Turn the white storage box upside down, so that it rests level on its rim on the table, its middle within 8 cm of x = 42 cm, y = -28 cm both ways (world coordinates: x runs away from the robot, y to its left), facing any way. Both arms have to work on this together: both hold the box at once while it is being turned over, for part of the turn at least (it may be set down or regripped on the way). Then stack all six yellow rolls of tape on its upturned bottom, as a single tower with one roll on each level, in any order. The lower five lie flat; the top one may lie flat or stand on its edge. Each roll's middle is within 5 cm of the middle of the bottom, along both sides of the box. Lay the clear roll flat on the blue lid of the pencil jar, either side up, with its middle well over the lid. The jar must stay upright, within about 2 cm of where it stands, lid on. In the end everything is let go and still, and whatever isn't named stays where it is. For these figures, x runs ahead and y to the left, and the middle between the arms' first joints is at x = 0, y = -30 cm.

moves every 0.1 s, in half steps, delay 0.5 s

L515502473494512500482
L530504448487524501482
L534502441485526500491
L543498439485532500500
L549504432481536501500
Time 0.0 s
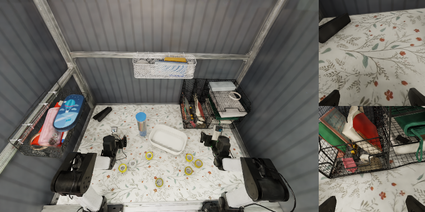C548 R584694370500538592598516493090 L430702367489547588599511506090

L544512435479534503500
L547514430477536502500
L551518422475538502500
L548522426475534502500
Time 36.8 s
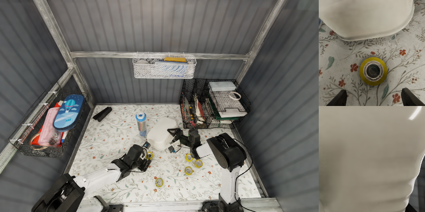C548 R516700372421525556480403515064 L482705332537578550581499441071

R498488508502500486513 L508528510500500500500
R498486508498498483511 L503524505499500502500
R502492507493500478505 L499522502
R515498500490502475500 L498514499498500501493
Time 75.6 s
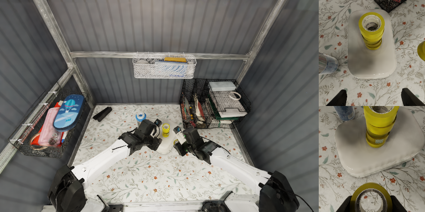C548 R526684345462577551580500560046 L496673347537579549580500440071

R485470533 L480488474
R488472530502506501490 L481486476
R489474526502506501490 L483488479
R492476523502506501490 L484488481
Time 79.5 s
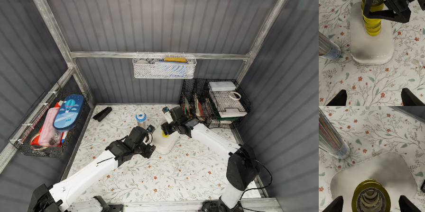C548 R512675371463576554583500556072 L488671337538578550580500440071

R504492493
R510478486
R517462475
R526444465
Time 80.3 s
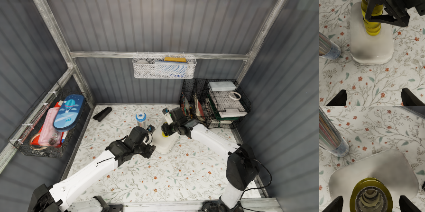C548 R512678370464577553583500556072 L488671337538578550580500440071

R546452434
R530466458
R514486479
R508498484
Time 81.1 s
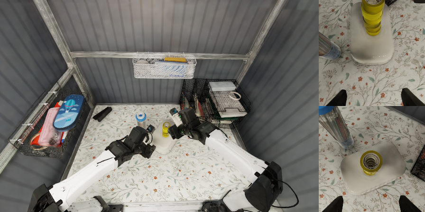C548 R521663358463575554583500556072 L488671337538578550580500440071

R503490495
R502490499
R502492501
hold
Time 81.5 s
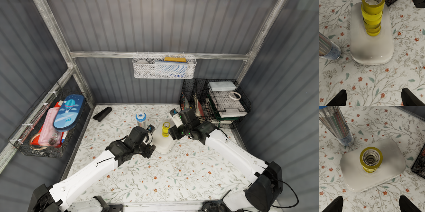C548 R521664357464577553583500556072 L488670337538578551580500440071

hold
hold
hold
hold
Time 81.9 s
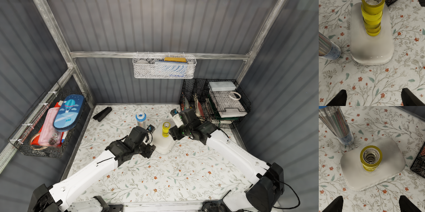C548 R522663356464577553583500556072 L488670337538578551580500440071

hold
hold
hold
hold
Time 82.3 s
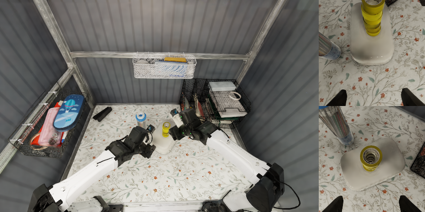C548 R522662356464577553583500556072 L488670337538578551580500440071

hold
hold
hold
hold
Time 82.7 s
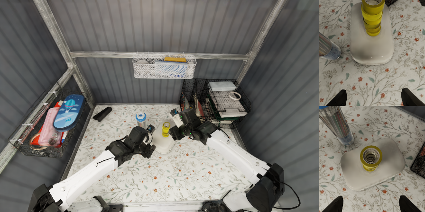C548 R522662356464577553583500556072 L488670337538578551580500440071

done
